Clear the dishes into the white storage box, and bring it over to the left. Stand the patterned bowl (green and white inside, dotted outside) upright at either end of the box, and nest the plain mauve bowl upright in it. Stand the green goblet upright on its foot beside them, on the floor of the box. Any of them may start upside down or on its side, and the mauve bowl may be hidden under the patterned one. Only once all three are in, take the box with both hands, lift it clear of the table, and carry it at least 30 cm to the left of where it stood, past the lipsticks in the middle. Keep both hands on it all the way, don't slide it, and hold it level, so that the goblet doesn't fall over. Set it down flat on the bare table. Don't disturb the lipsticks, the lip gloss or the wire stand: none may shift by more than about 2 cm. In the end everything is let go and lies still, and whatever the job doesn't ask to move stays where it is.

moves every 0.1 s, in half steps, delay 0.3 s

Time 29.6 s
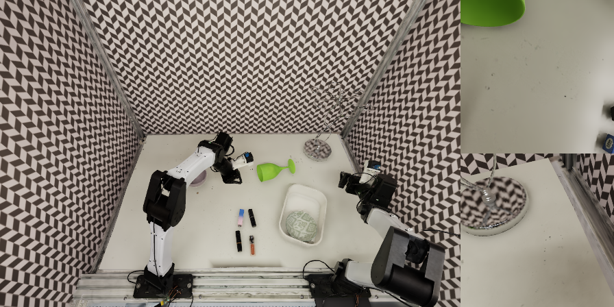C550 R627686373516544589597512477094 L509696375552585500526484405026

L449448522512504491506
L448448523512506491506
L437448530512504491500
L450450527512504491500
L448462526509504492500
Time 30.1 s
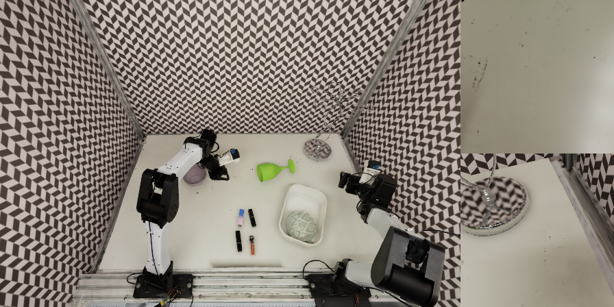C550 R627686373516544589597512477094 L495696379552585502528485405031

L448470523508504493500
L437476528506504492500
L450476523506504492500
L448476523506504492500
L448474523506504492500
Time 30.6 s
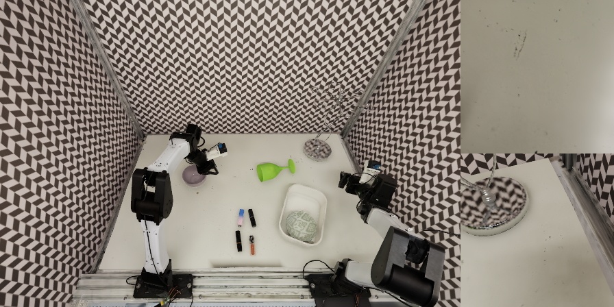C550 R627686373516544589597512477094 L481693386552585507530490405032

L437474528508502493500
L452474521508502493500
L448476519506502492500
L450478520506504492500
L448478523506502492500
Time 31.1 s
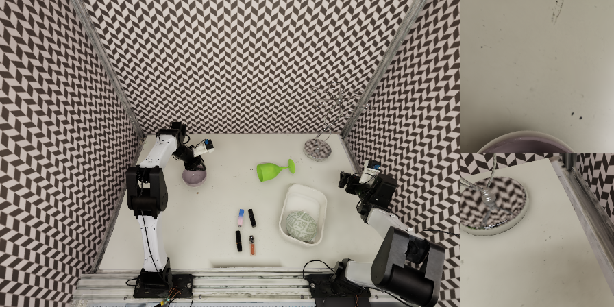C550 R627686373516544589597512477094 L467694393552585511533492406032

L450478520506502492500
L459478514506502492505
L473476510506504492505
L481476508506504492500
L485474506506502492500
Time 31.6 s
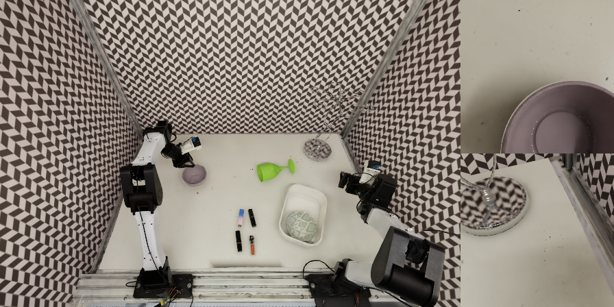C550 R627686373516544589597512477094 L455695398552585513535493407034

L488474506506502492500
L490474507506502492500
L490474507506502492500
L490476507503502492500
L491476506503502492500
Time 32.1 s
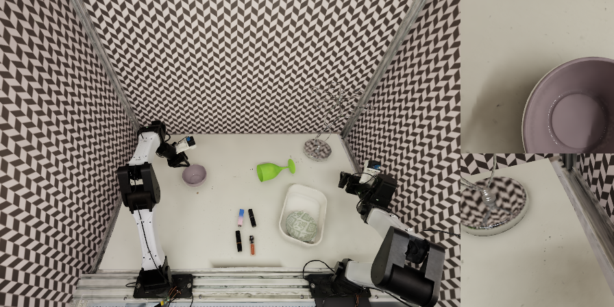C550 R627686373516544589597512477094 L450696399552584514535494407036

L498474503503502492500
L503474500503502492500
L507472498503502492500
L506472499504502491500
L506472499504502491500
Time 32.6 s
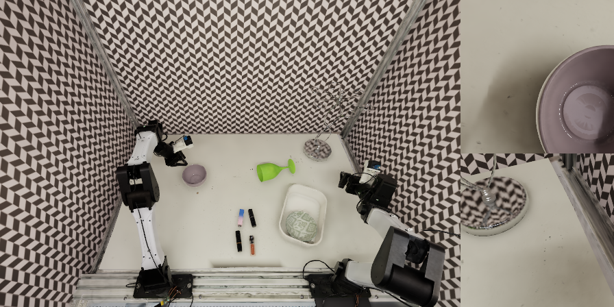C550 R627686373516544589597512477094 L448696400552584515536494407036

L506472499503502492500
L504474501505502494500
L504480501
L502490497
L501494498
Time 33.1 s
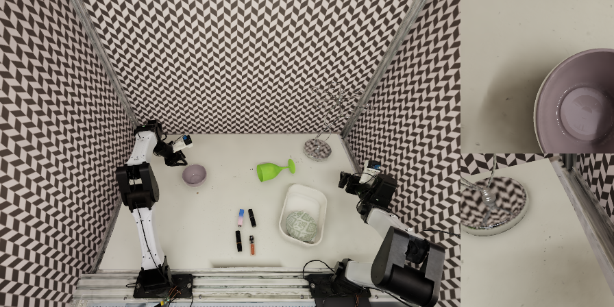C550 R627686373516544589597512477094 L448694401554583515535495406036

L500494497
L498496499
L498496499
L498496499
L501496498
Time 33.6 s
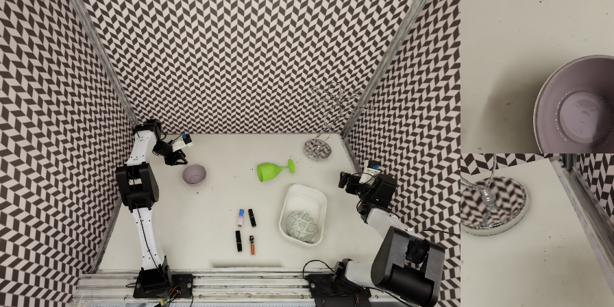C550 R627686373516544589597512477094 L448694400555582515534494406036

L501496498
L501496498
L500494500
L500494500
L499496502
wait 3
L509528502
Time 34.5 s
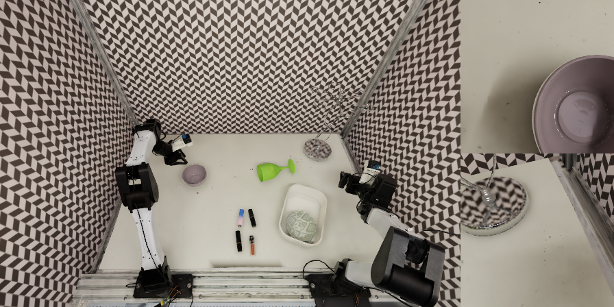C550 R627686373516544589597512477094 L448693400555582516534495406036

L518552503
L518552503
L523544512
L528534519
L531536516
L526534512
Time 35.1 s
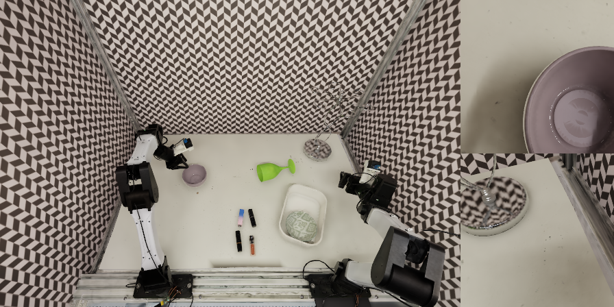C550 R627686373516544589597512477094 L449700399556582515534493406036

L516524512
L513520512
L513520512
L516526509
L517530508
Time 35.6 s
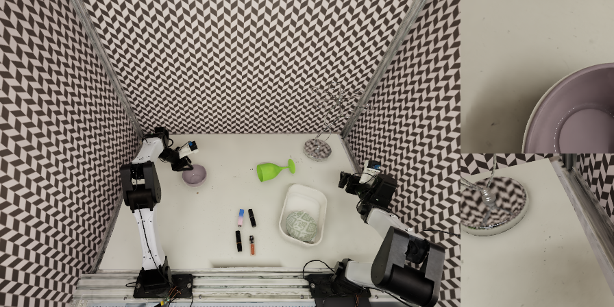C550 R627686373516544589597512477094 L453704400556582516534495406036

L515532506
L512534507495498504500
L510534503493498502500
L507534500493498502500
L506534499493498502500
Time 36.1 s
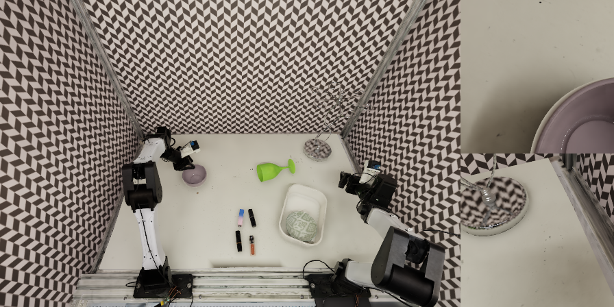C550 R627686373516544589597512477094 L456704402556581518534497406036

L504534498492500504500
L504532498492500504500
L503530500493500502500
L503528500493500502500
L500524500
